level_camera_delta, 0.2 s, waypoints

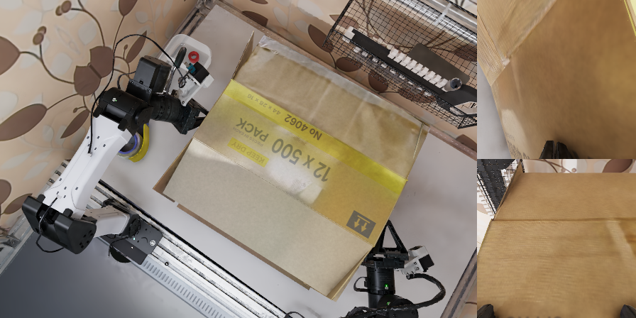R 314 819 14, 4 3 100, -3 100 -3, 92. L -79 805 273, 74 67 6, 53 -52 -67, 0. Camera 1065, -1 98 21, 100 1 0

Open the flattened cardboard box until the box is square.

R462506477502478499500 L529501454494509492500
